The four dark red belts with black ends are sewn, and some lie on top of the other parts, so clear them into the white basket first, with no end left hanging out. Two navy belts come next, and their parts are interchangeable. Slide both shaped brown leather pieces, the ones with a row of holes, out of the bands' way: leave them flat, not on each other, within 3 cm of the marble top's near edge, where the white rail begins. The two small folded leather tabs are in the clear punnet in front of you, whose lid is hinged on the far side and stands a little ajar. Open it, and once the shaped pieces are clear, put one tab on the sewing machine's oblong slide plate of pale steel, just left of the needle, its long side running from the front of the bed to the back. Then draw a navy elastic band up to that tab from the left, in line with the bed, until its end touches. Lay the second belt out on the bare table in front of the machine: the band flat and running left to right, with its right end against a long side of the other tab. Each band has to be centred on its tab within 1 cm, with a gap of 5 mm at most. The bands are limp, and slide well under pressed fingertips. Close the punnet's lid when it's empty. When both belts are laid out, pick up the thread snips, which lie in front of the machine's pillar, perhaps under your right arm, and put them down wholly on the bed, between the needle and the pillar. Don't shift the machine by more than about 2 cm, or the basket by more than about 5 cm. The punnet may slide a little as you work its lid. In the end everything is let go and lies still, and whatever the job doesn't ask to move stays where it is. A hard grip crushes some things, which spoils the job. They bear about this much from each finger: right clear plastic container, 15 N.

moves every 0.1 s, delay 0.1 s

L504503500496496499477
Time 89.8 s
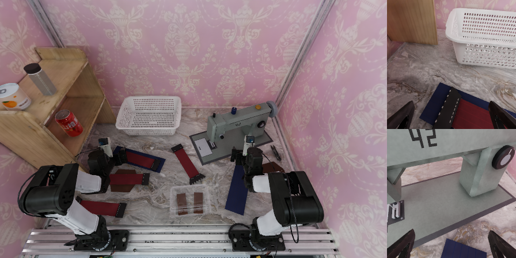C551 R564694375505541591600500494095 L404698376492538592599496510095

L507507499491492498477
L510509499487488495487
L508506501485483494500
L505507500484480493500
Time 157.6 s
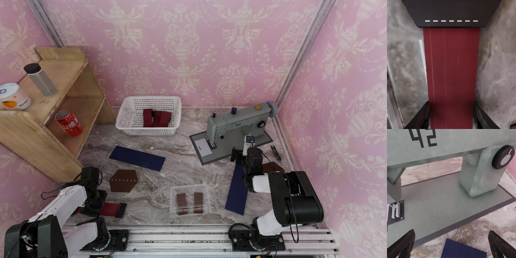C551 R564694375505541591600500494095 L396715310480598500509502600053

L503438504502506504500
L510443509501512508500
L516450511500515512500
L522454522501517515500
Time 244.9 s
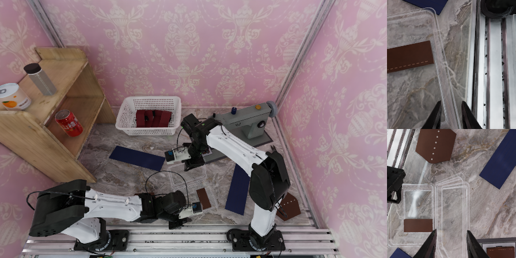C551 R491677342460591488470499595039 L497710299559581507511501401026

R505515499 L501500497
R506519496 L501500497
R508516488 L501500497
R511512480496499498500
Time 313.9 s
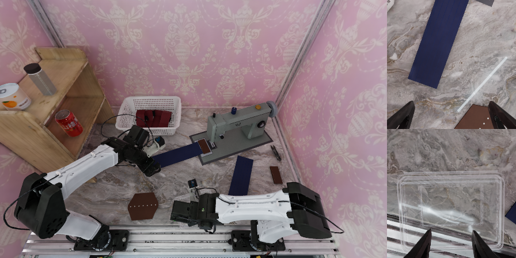C551 R506696300494594532597498525053 L456687349530592526566500425094

R508508458479505496500
R505521465486503498500
R502531473492503500500
R501530483496502501500
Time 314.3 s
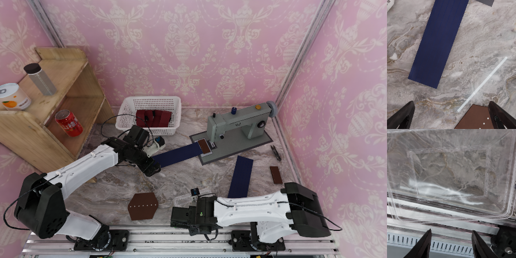C551 R510701289500599516597496523053 L456687349530592526566500425094

R493523496498502503500
R486515506500502506500
R482509514501501506500
R483505518501500504500
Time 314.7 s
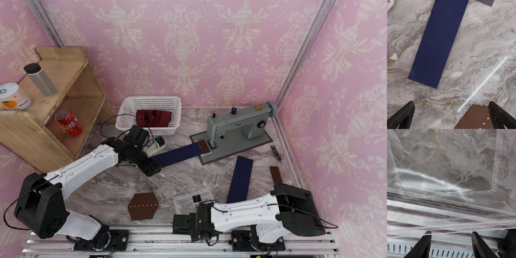C551 R510708288501599514598496521053 L456687349530592526566500425094

R482501519501499504500
R481498517501498504500
R479495515501497505500
R481495511502497505500
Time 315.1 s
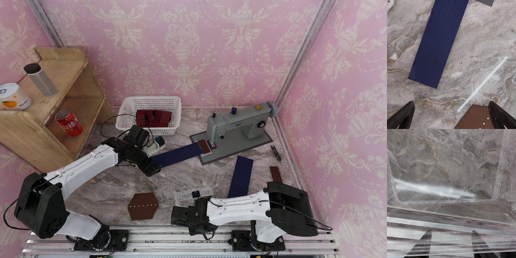C551 R508709293502599513598496519053 L456687349530592526566500425094

R483495510502497504500
R485496510502497504500
R484496512502498504500
R484496512502498504500
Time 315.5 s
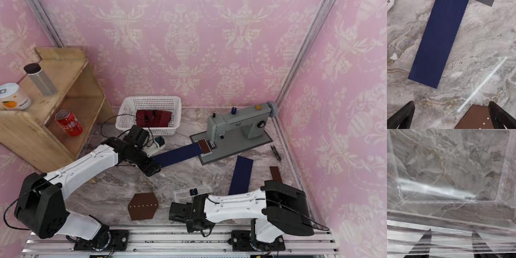C551 R507709295501599513598496520053 L456687349530592526566500425094

R484495512502498504500
R485495509502498504500
R487495507502498504500
R488496505502498504500
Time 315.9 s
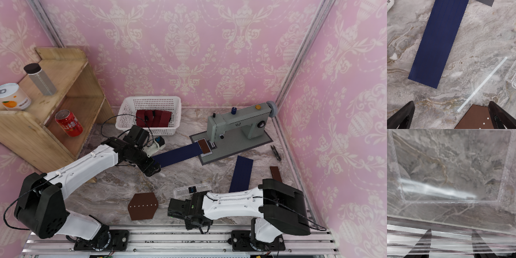C551 R506709297501599513598496520053 L456687349530592526566500425094

R489496505502498504500
R489496505502498504500
R489496505501498503500
R490496505501498503500
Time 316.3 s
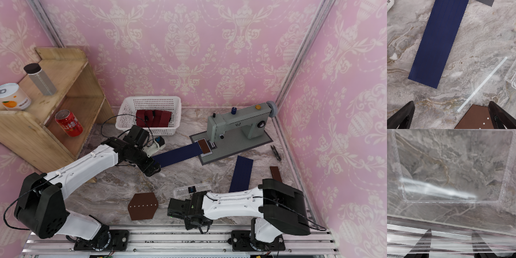C551 R504709297499599514598498521053 L456687349530592526566500425094

R493497504
R497499501
hold
hold
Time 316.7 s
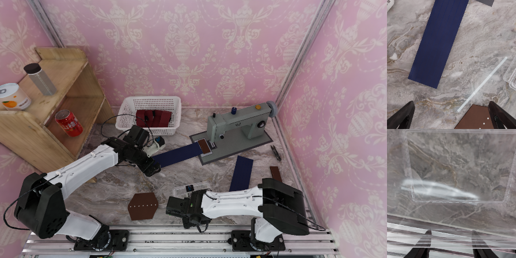C551 R503708298498599514598499522053 L456687349530592526566500425094

hold
R501483496501501500540
R503467491501501500540
R507457492500503500524
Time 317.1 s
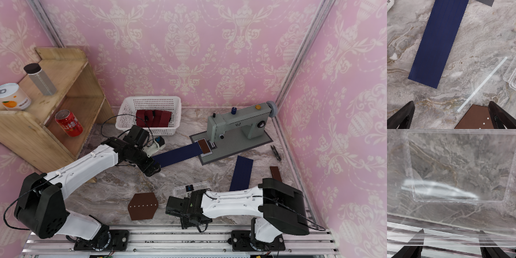C551 R502705298497599514598500522092 L456687349530592526566500425094

R514455493500505499500
R529470507500508497500
R539484518499510496500
R542493524499510496500
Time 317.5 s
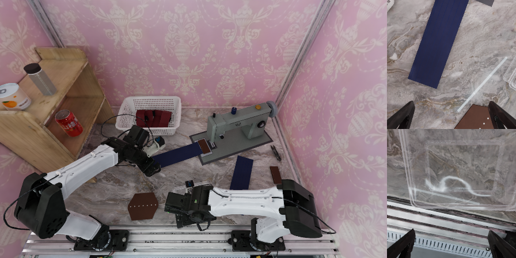C551 R504693299494599515598504517094 L456687349530592526566500425094

R543499526499509496500
R541502524499506496500
R540503526498505496500
R529503516498502497500
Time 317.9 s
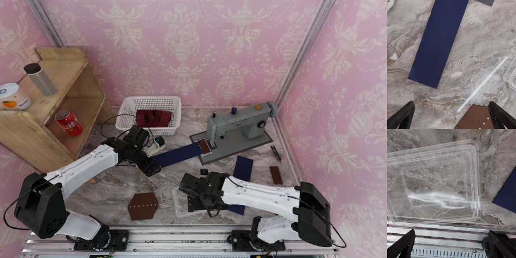C551 R516692310497599516600502504094 L456687349530592526566500425094

R527503515498501498500
R528504516498501498500
R534503523498504499500
R525503515
